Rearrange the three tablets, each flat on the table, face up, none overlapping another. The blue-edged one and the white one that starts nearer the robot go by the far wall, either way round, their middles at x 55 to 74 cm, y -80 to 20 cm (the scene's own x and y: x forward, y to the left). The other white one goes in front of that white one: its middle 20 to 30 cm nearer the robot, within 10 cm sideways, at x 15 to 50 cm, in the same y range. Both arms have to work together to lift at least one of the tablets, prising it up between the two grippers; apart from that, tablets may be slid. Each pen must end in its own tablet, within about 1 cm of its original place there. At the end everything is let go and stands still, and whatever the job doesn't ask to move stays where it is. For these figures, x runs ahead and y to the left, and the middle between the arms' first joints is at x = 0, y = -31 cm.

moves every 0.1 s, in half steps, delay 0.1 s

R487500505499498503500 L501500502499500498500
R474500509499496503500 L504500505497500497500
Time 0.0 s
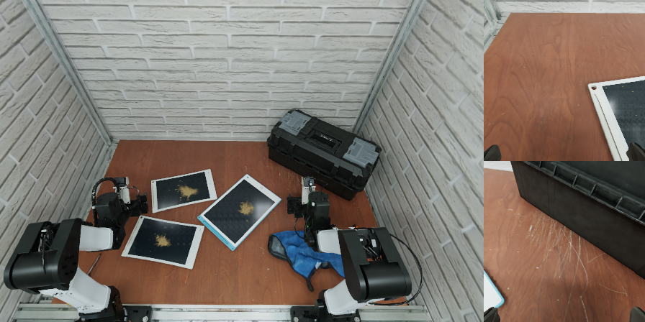C551 R558706377501546589600492503093 L401707378490546588599500512093

R436498522496490508500 L508502512493502492500
R404494535493486511500 L514500521490502489500
R370486553493482515493 L517494532486502484493
R355484559489480518493 L525496536483504481493
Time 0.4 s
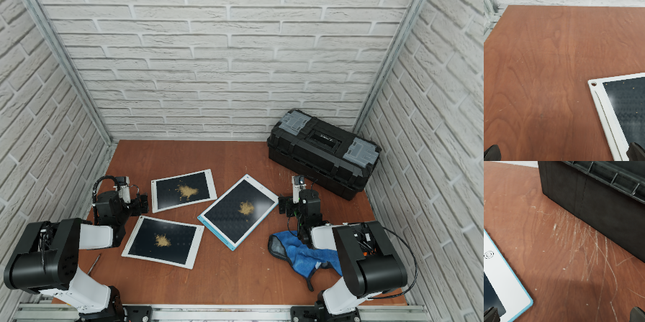C551 R544707380491549587599496513091 L402707380491550586599498512091

R347492559485480518492 L533504533479506477492
R348498555481480519500 L533512529474508475500
R344502552479478518494 L534518524472508474494
R341504549479476518500 L534516526472508474500
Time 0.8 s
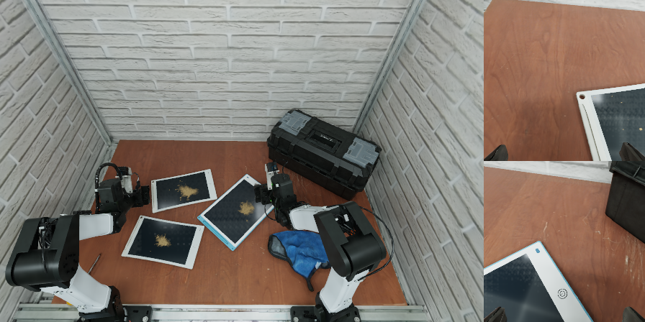C551 R521705389477552582597504524082 L404706386497556583599491510082

R339504548476474517494 L536516524474508475495
R336504546476472515500 L538518523472510476500
R335510544474472516494 L539522522472510476495
R336518540473470514500 L538524525472510476500
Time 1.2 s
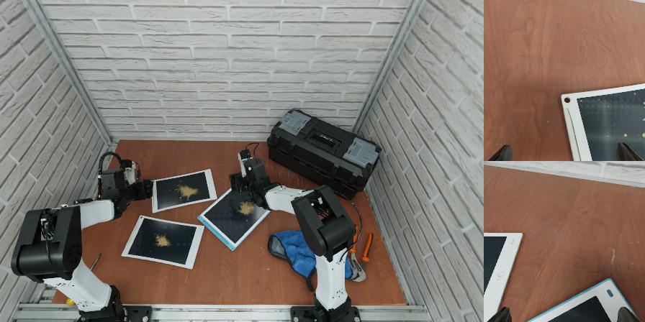C551 R495704399462556574592514537075 L408707390505565576598482509076

R352536530472472512495 L537532521475510477495
R368550523473474507500 L535538515478510478500
R410562508477480506500 L529542505483508482500
R438566498482486502500 L525540500487506486500
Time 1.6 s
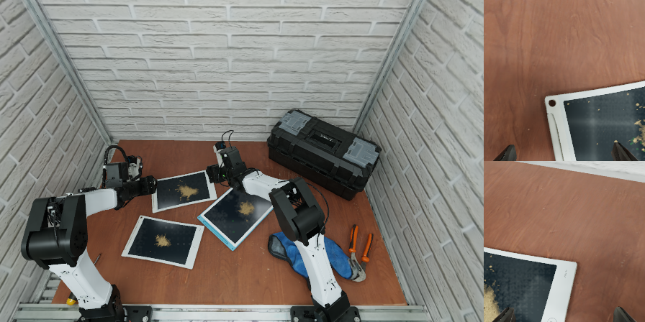C551 R470709407448560561584525547070 L412713394515573567596473508071

R471558489488492502500 L521530499494504489500
R480544492494494502500 L517520500497504492500
R485524493 L515516501500502494500
R485518494 L513516500
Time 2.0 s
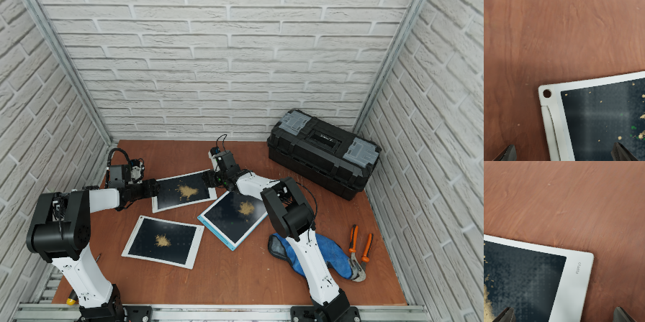C551 R468717405448565556584527548070 L413717393517574565595471508071

R487520492 L513520495
R489524491 L511520496
R489524491 L511518496
R489524491 L512516498
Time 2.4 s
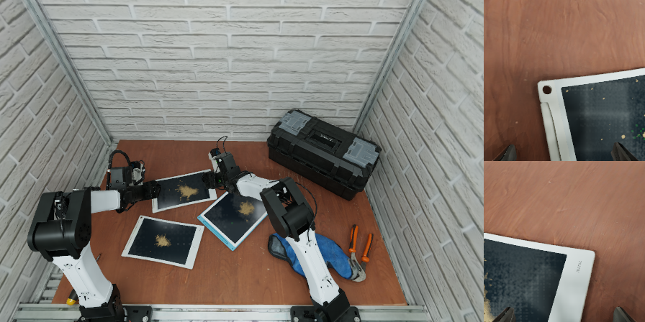C551 R468719405447564556583527548070 L413719392518574565595471508071

R489524491 L512516498
R489524491 L512516498
R489524491 L511516496
R489524491 L511516496
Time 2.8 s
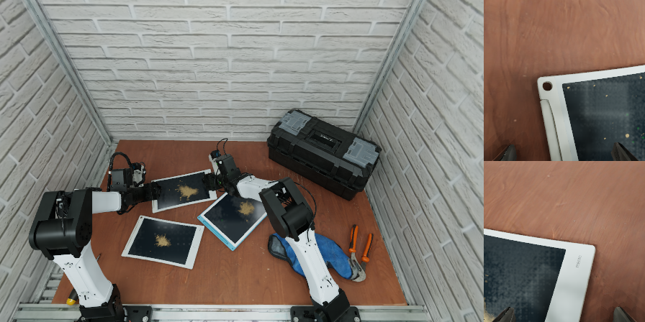C551 R468721404447564556583527548070 L414721392518574565595471508071

R489524491 L511518496
R489522491 L513520494
R489522491 L512520492
R489520493 L511520490494502496500
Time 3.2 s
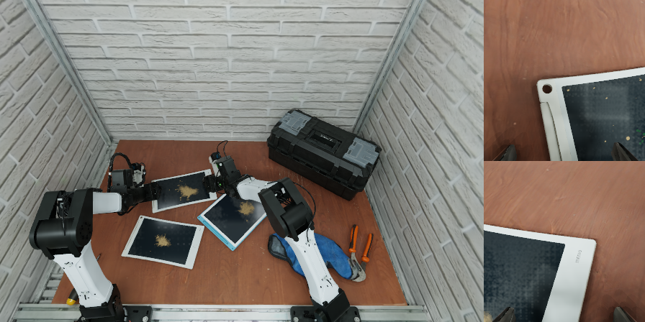C551 R468722404447564556583527549070 L414721393518572567595471507071

R489518493 L511522490494502496500
R489518493 L511522490494502496500
R491518493 L511522490494502496500
R491518493 L511520490492502496500
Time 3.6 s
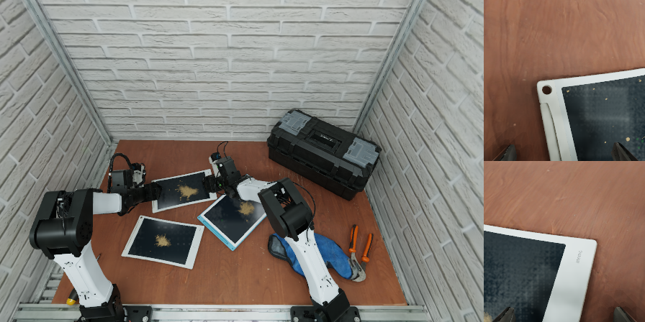C551 R468722404446563556583527549070 L414721393517572567595471507071

R491518493 L511520488492502496500
R493518492 L510520486490502497500
R495518491 L508520487490502497500
R499518492 L508520487490502497500
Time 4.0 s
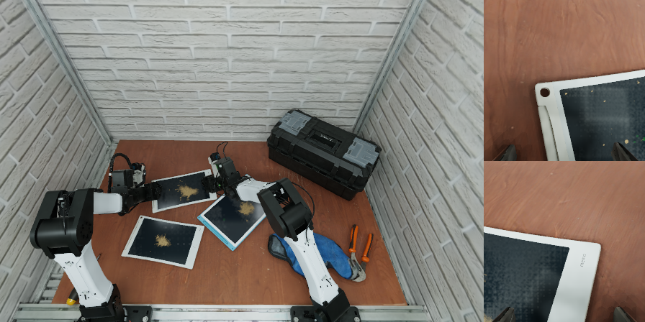C551 R467722404445561557582528550070 L414721393518571568595470506071

R501518491495500498500 L508520487490502497500
R503518490493500498500 L508520487490502497500
R503518490493500498500 L507520485490502497500
R500516489492500496500 L511518483490502497500
R499514485494500496500 L516518484490502497500
R493512479494500496500 L525514481490502497500
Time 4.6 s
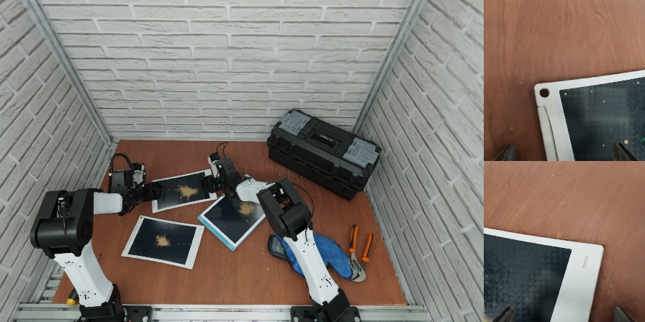C551 R466722404445561557582528550070 L414721393518571568595470506071

R486510473492500496500 L531512479490502497500
R482506466492498496500 L536508477490502497500
R481504464492498496500 L536506475490500497500
R472500457493494498500 L540502475492504494500
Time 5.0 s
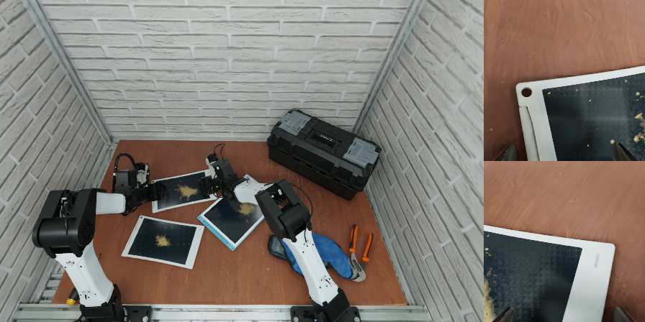C551 R464722402445560557582528550070 L418721393519571568595470505071

R464496451492490501500 L543498477494506494500
R451490443491484505500 L550494480494512489500
R433486430490476508500 L563490480495518487500
R431484429489474510500 L566490481497518484500
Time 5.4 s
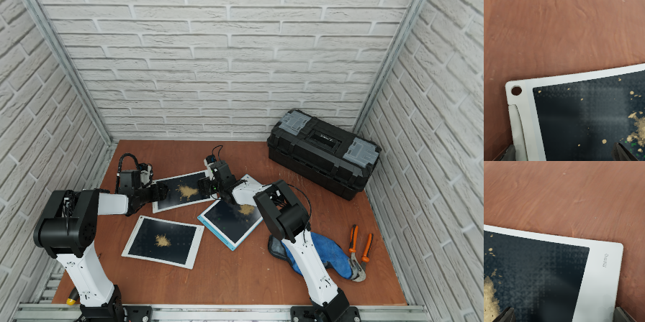C551 R463722402446560559583527549070 L420721393518571568595471505071

R428482428489474510500 L566488481497520484500
R425470424489476510500 L559482482497522484500
R420458422489478510500 L555476481497526484500
R409446415487486511500 L541470484495532485500
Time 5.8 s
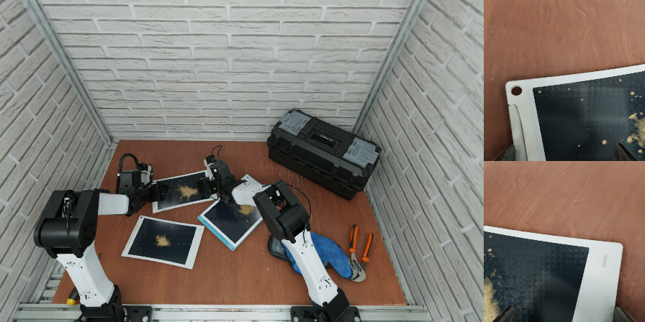C551 R463722402447560560583526549070 L420721393517571568595471506071

R398434406486490513500 L527466486497538484500
R382432403486498515500 L513468489496546482500
R372428405489506518500 L506470492499552484500
R370426412490512520500 L505474496500558483500
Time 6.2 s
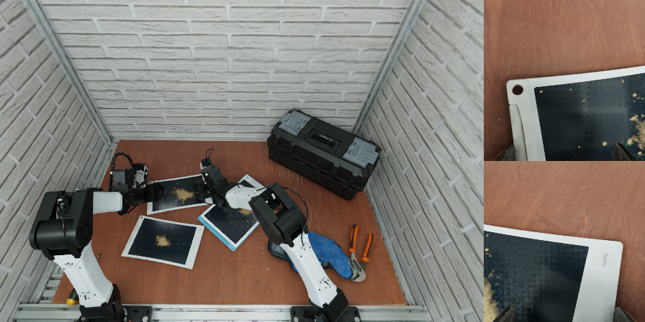C551 R457722394454565561588526539070 L413721391522575562595470501071

R373424421493518523500 L511476500504564480500
R381424438498520526500 L521476499504564480500
R387422455504524528500 L529478492503562478500
R400420469506520530500 L541478484502556476500
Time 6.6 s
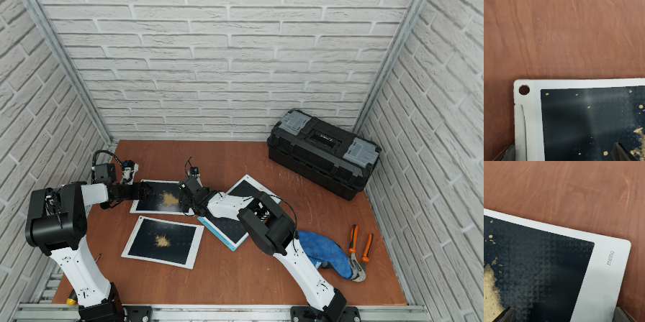C551 R447723384465570563594525524070 L404721393531576557595471487070

R409420476506514530500 L548478481502550474500
R423422486509506531500 L557476480502542474500
R430422493511500530500 L559478482500534477500
R452432502511498526500 L546478486501526478500
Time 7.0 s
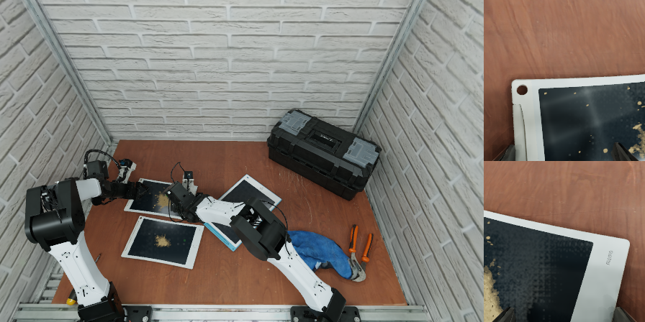C551 R445723381472570566596525514070 L402721393538576553592471475071

R469444509510498522500 L532480493502520482500
R495458517509500514500 L511482500504516486500
R521474523507504508500 L490484508503510490500
R531460523504506505500 L484462510504506494500
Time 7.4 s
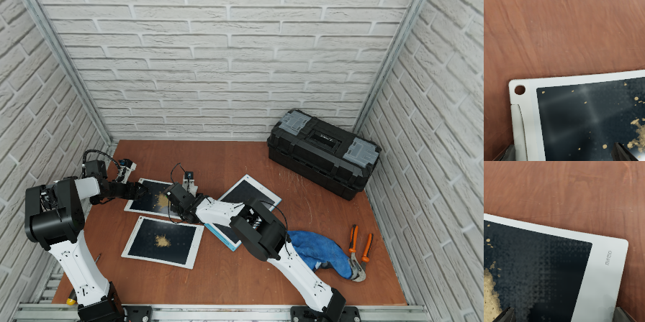C551 R445722382472569567596526513070 L402721392542575552591469472071

R538444525503506501500 L478444510
R537412515 L484414503504504501500
R535382509 L488384502509504501500
R534376482509506501500 L495390474511504502500
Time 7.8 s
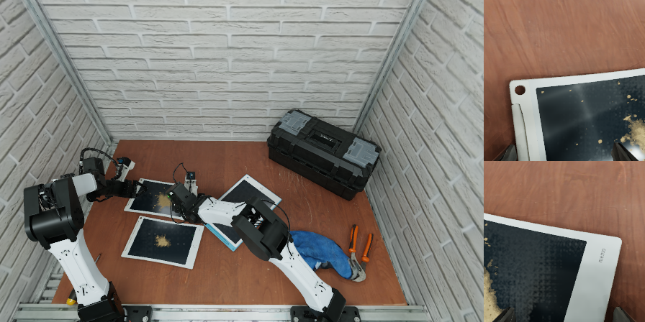C551 R448722380473572564596524512070 L401717392545576547589464472071

R527372461517504507500 L500398451514504504500
R532382427525506512500 L508422413514504504500
R525392400531506515500 L514450383510504503500
R520400387536506519500 L521466366510504503500
